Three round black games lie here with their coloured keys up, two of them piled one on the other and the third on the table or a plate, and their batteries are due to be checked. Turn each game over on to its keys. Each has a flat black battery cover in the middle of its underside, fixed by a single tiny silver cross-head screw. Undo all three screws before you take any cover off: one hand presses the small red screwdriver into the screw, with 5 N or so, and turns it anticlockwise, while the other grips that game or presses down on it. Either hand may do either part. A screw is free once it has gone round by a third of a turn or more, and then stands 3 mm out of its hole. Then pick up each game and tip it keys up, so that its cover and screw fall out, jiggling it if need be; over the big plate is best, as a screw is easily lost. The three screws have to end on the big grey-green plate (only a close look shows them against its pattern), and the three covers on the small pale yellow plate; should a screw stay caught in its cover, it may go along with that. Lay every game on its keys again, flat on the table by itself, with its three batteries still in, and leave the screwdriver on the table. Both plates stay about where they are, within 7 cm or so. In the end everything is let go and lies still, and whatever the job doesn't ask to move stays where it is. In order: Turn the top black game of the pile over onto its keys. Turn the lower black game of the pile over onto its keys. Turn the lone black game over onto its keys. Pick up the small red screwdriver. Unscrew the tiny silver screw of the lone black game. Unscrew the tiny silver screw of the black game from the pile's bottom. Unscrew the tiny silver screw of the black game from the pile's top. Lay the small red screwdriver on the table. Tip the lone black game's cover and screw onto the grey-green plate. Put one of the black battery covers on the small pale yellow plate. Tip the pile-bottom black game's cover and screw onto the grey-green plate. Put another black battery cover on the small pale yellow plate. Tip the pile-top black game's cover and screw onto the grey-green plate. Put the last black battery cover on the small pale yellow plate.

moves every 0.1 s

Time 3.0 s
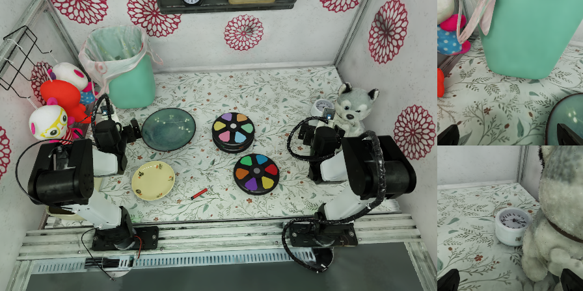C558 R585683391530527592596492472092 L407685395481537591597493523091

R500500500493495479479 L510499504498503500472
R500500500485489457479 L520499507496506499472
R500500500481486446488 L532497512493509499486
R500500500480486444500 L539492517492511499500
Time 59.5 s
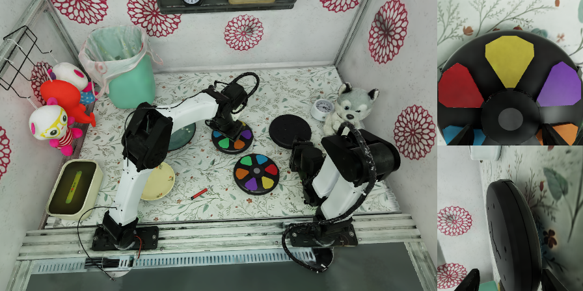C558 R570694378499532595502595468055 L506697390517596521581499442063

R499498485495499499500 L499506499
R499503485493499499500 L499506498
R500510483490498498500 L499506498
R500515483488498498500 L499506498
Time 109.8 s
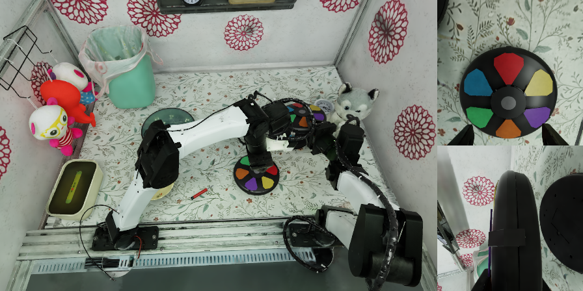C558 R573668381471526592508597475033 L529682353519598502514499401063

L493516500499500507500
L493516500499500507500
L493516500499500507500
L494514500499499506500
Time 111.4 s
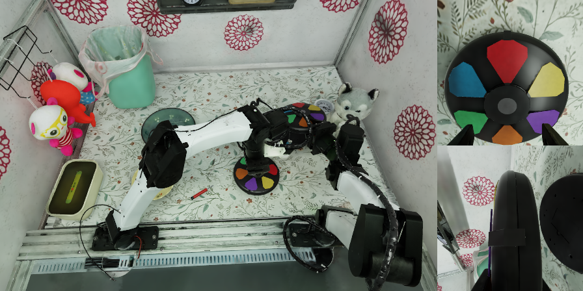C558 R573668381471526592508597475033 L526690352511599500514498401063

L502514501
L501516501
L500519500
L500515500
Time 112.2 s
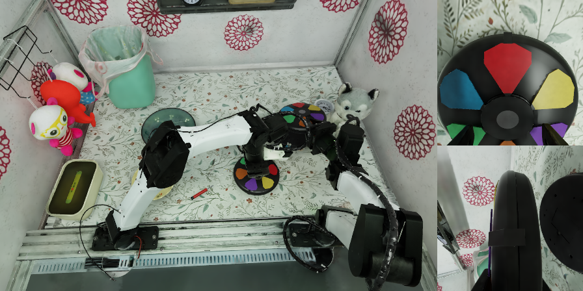C558 R573668381471526592508597475033 L527694352512599501514499401063

L499516500
L499515500
L499513500
L499511500
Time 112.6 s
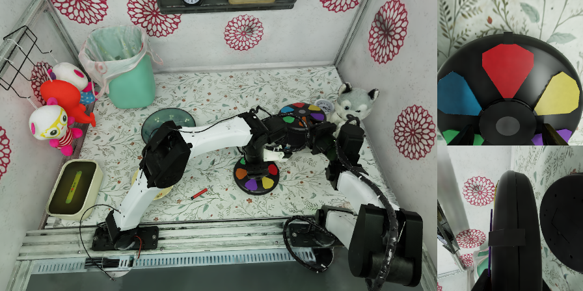C558 R573668381471526592508597475033 L527696352512599501514499401063

L499509500
L498509500
L498509499
L498508499
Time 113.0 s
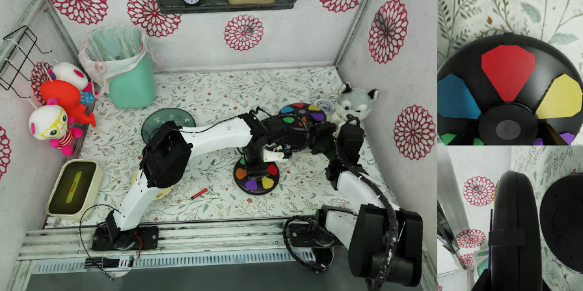C558 R573668381471526592508597475033 L527697352513599501514499401063

L498506499
L497504499
L497504499
L497504499
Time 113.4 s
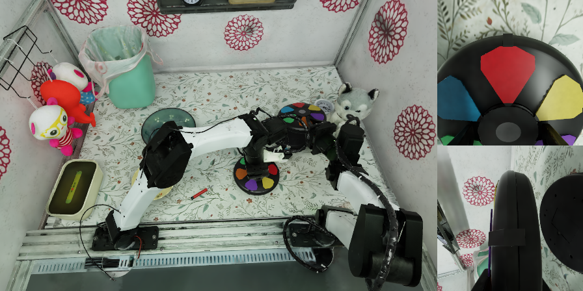C558 R573668381471526592508597475033 L527698352513599501514500401063

L497504499499500501466
L497504499499500501466
L497502498498500501479
L497501497498500501479
L497501497498500501479
L497501498
L497501498
L497501498
L497501498
L497501498
L498501498
L498501498
L498501498
L498497498
L498493498
L498489498
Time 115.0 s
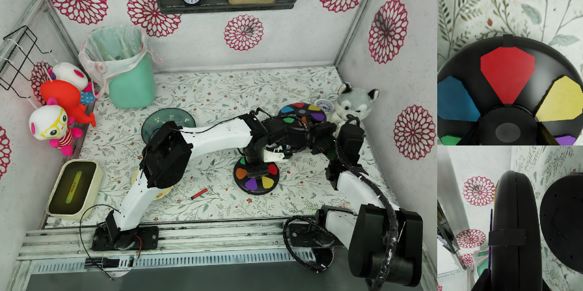C558 R573668381471526592508597475033 L527697352513599502513500401051

L499485498
L499480498
L501475499
L503468500
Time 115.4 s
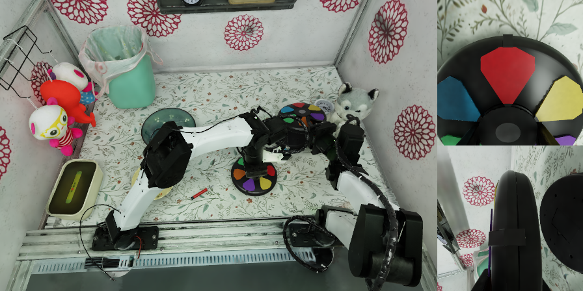C558 R573668381471526592508597475033 L525696351508600499513498401051

L507461502501500496490
L509457504502500495490
L509457503502500494490
L507467502502500495490
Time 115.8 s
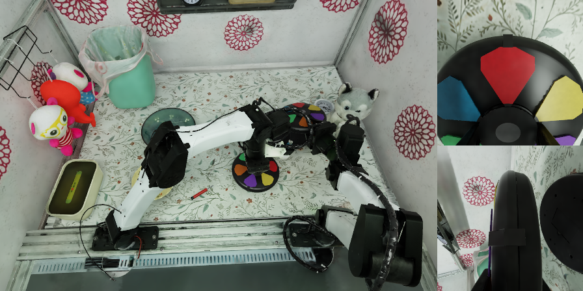C558 R573668381471526592508597475033 L526689352508600499513498401051

L505476501502500496490
L505481501502500496490
L507481503502500495490
L509481504503500494490
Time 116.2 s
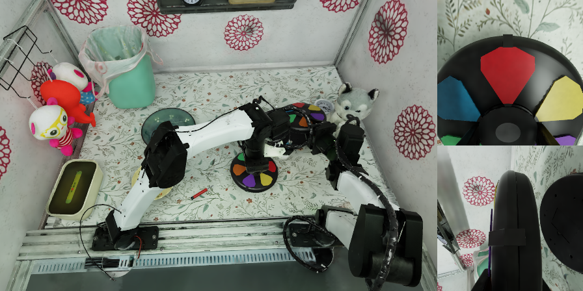C558 R573668381471526592508597475033 L525688351506600498513497401051

L510481504503500494490
L509483504503500494490
L506487503502500495490
L503491501501500497490
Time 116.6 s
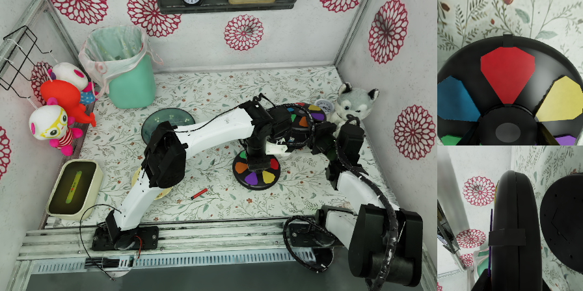C558 R573668381471526592508597476033 L526686352509600500513498401051

L502491500
L502492500
L502492500
L501493500
L501494500
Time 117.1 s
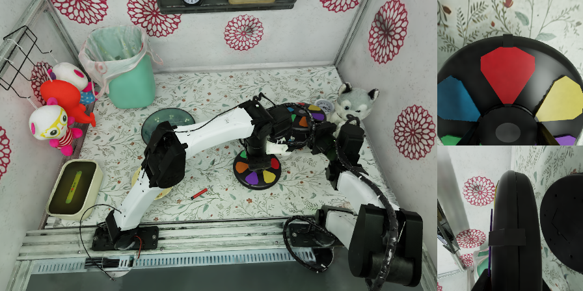C558 R573668381471526592508597476033 L527685352510600500513498401051

L500494500
L500495500
L500497500
hold
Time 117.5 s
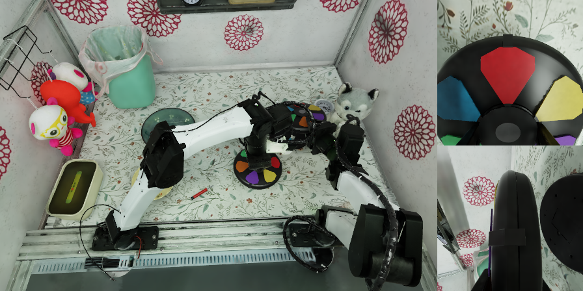C558 R573668381471526592508597476033 L527684352511599500513499401051

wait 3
L492499502499497500490
L484497504498494499490
L470494506497488498490
L460492511496483497490
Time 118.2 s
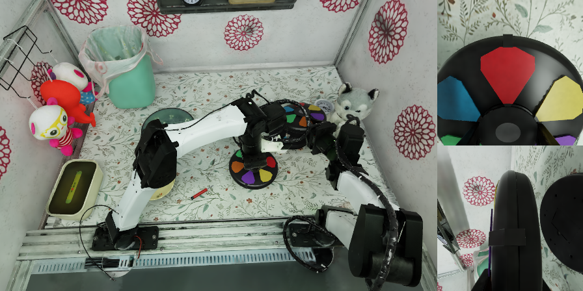C558 R573668381471526592508597476033 L523682351511599499516497401051

L467495513496484497490
L470495514496483497490
L470499512495482497490
L472503507495484498490
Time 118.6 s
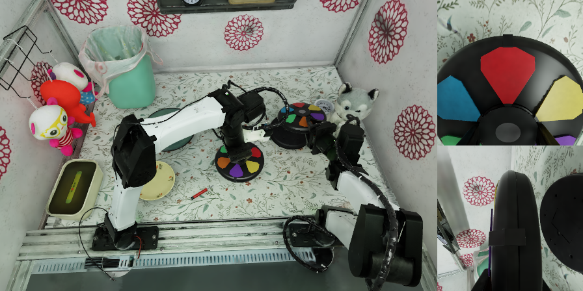C558 R573668381471526592508597476033 L510677355515599498534493406051

L468500508494482498490
L467497510495480496490
L473500508495483497490
L470499509495482497490
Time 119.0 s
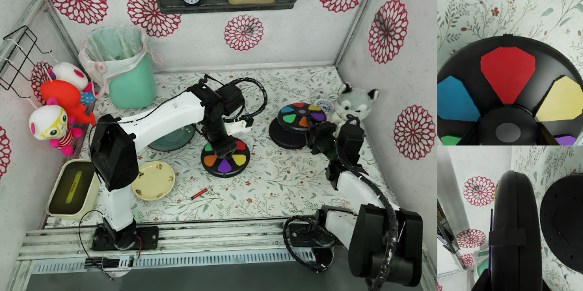C558 R573668381471526592508597476033 L499674358519598498549489414051

L468499509494481497490
L474504505494484498490
L474502506494483498490
L476503505494484498490
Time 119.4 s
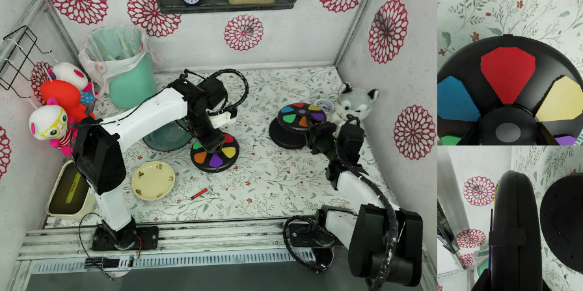C558 R573668381471526592508597476033 L490671360522598498562485423051

L478504503494486498490
L478505504495486498490
L482505503495488499490
L485506502495490499490
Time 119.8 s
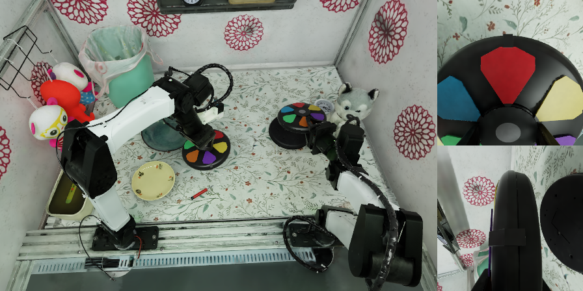C558 R573668381471526592508597476033 L483669362525597499571481432051

L488506502495491499490
L488508500495492499490
L492509499495494500490
L492508499495494500490
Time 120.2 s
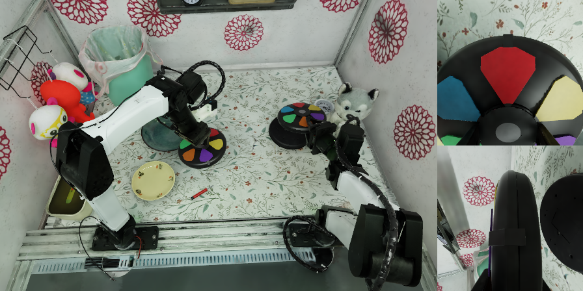C558 R573668381471526592508597476033 L480669362526597499575480437051

L492508500496494500490
L490508500495493500490
L490508500496494500490
L493508499496495500490
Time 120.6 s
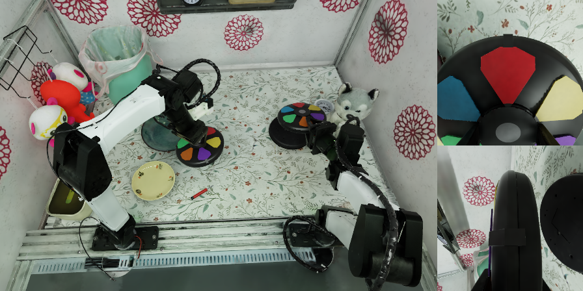C558 R573668381471526592508597476033 L478668363527596500577479440051

L496510498496497500490
L497510498496497500490
L498510498496498501490
L498510499496498501490
L498510499496498501490
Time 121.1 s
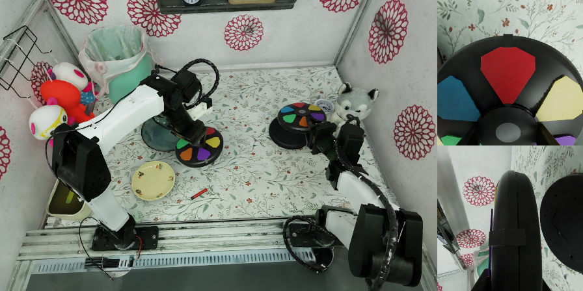C558 R573668381471526592508597476033 L477668363527596500578478441051

L498509499496498501490
L498508499497498501490
L500506500
L500506500
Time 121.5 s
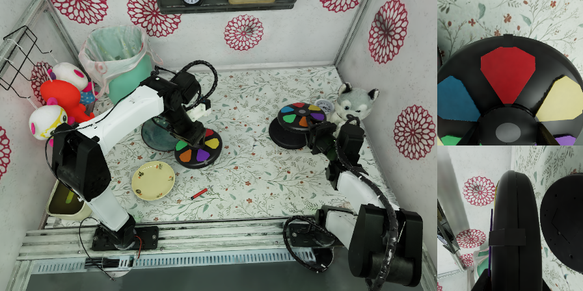C558 R573668381471526592508597476033 L477669362527596498579477443051

L501504501
L501504501
L501503502
hold
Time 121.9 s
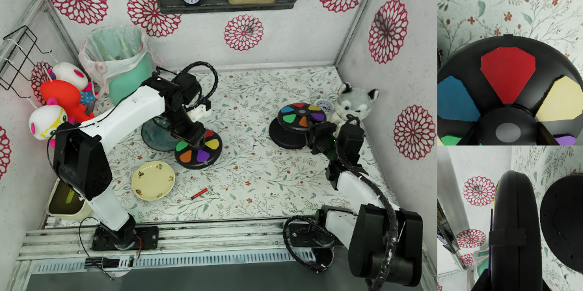C558 R573668381471526592508597476033 L477670362526596497579477444051

hold
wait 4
R491501502500497500490
R482502504499495499490
R470504506499492499490
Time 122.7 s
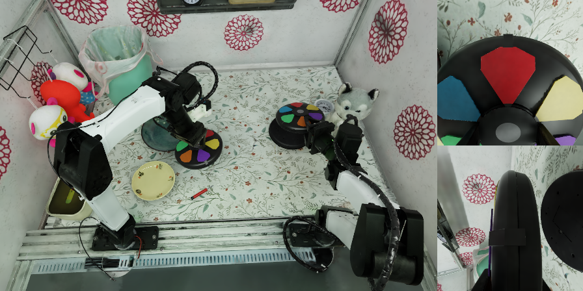C558 R570668382468526591510597476033 L477671363526596497579477444051

R461506508498490500490
R466504508499492500490
R467503510500493500490
R466501511501494500490
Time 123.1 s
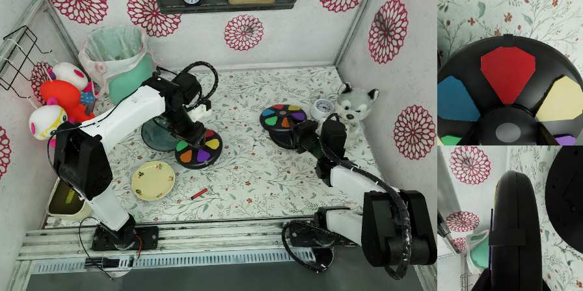C558 R559670383459528587513596475033 L477671363526596497579477444051

R464501512500494500490
R462501511500495500490
R462501512501496500490
R465502511501496500490
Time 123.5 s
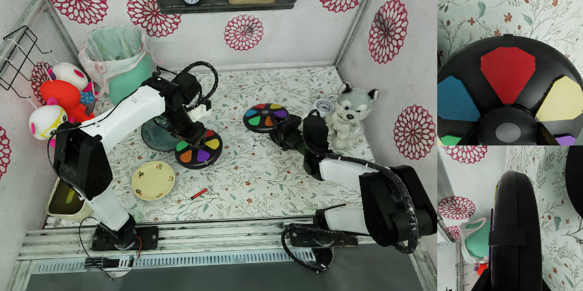C558 R543672387450530581517596476033 L477671363526596497579477444052

R465503512500497500490
R464503512500497500490
R472501510
R479502508
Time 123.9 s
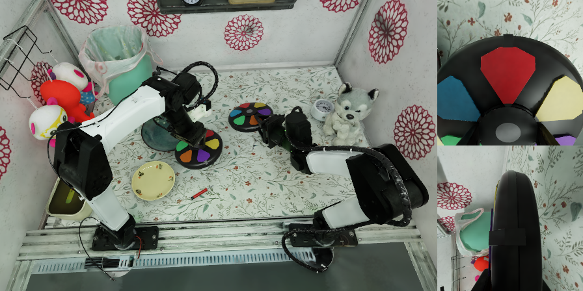C558 R532673389445530578519595476033 L477671363526596497579477444052

R484503506500501500490
R489503505512494482490
R494503504524487465490
R499503502534483450490
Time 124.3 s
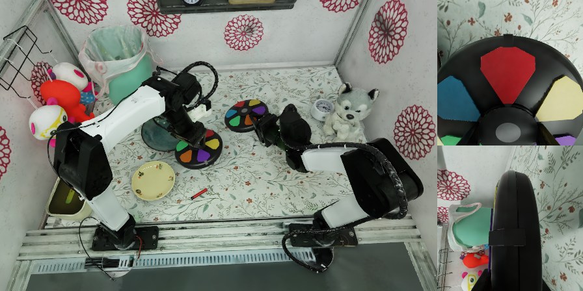C558 R528672390445530578530594485033 L477671363526596497579477444052

R500503502539480442490
R500504501542478437490
R499504501543477435490
R499504501543477434490
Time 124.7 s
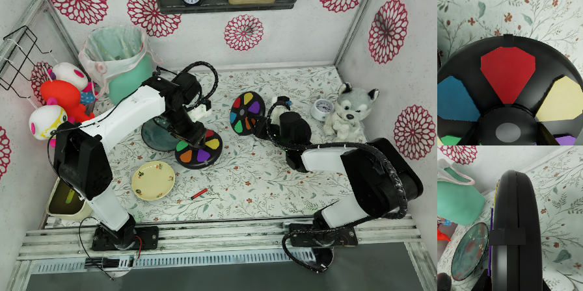C558 R525672389444531577577555533033 L477671363526596497579477444052

R499504501544477434490
R499505500544476433490
R499505500544476433490
R499505500543476433490
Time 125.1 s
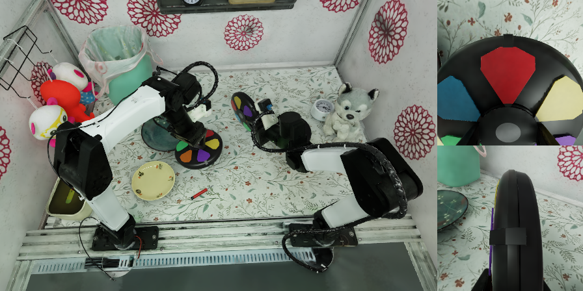C558 R524673387446532577577483561033 L477671363526596497579477444052

R499505500543476434490
R499506500543476434490
R499506500543476434490
R499506500543476434490
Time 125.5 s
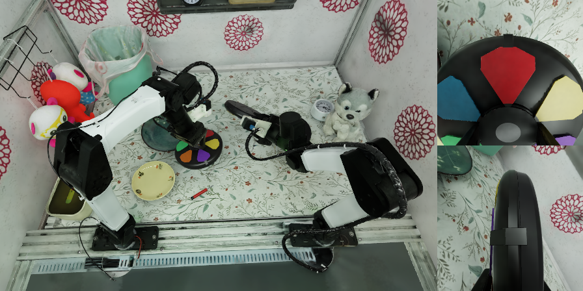C558 R524676386447533578531422554033 L477671363526596497579477444052

R499506500543477434490
R499518500529483451490
R499530500515489468490
R499540499504494482490
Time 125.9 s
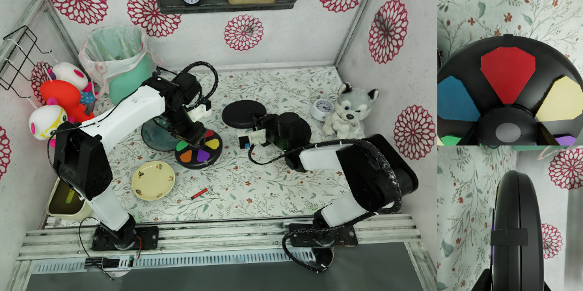C558 R525680387449534579486406531033 L477671363526596497579477444052

R499542497500497490490
R500537495499498494490
R500528495498499496490
R500522495
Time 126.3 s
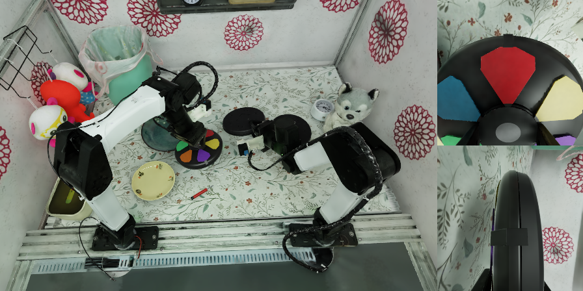C558 R525690388450539578477408531033 L477670363526596497579477444052

R500519495
R500522493
R501524492497499499490
R501521492
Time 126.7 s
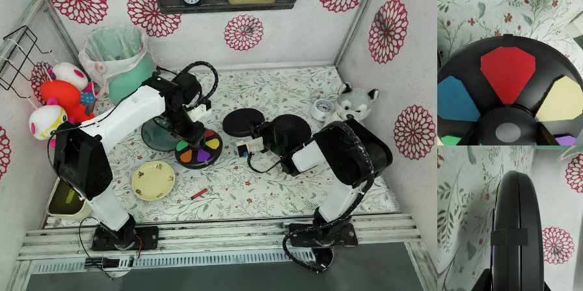C558 R525693389450537578477407530033 L477670363526596497579477444052

R500519492
R500519492
R501521491497499499490
R501520491497499498490
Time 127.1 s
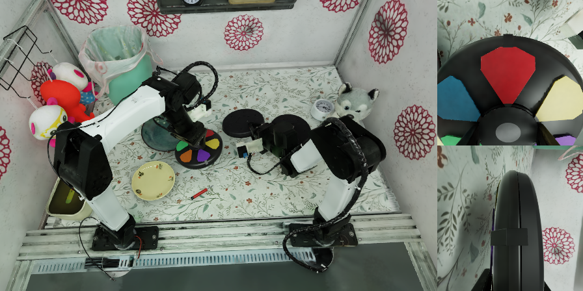C558 R525695389450536579478407529033 L477670363526596497579477444052

R501517491496499498490
R501514491497499498490
R501513491497499499490
R501513491496499499490
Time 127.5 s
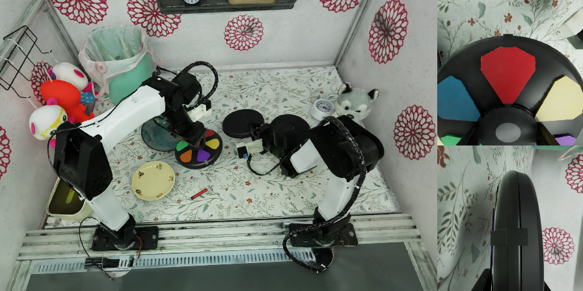C558 R525695389450536579478407528033 L477670363526596497579477444052

R501515491496499498490
R500515492495499498490
R500511494496499499490
R500506497
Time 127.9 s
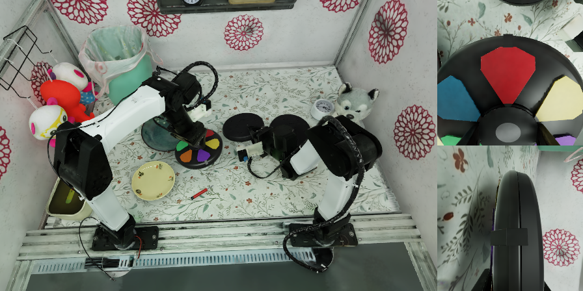C558 R525698387450538578476408530033 L477670363526596497579477444052

R500503498
R500503499
R500502499
R500503499
R500502499
hold
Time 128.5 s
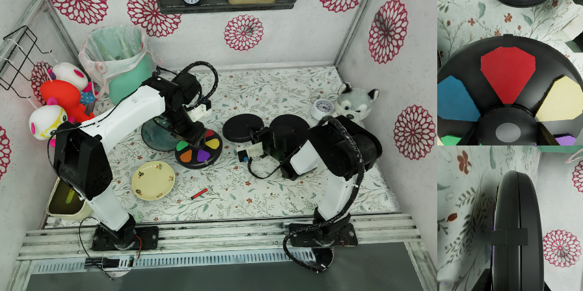C558 R525699387450539577476408531033 L477670363526596497579477444052

hold
hold
hold
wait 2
R500502500501501500523
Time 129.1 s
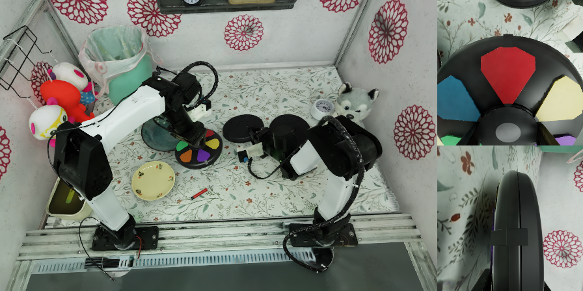C558 R525699386450540577476408532033 L477670363526596497579477444052

R500504500501501500523
R500508501501501500521
R501511500
R501512500
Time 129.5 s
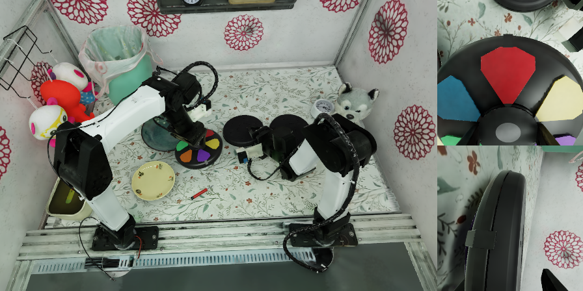C558 R525702387450540577476408532055 L477670363526596497579477444052

R501510500
R501509500
R501510499
R501508499
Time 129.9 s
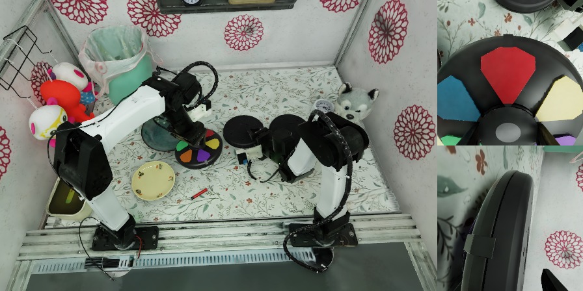C558 R525704387449538577477408531055 L477670363526596497579477444052

R501506499
R505504493
R509504488499501499500
R514505480498501498500
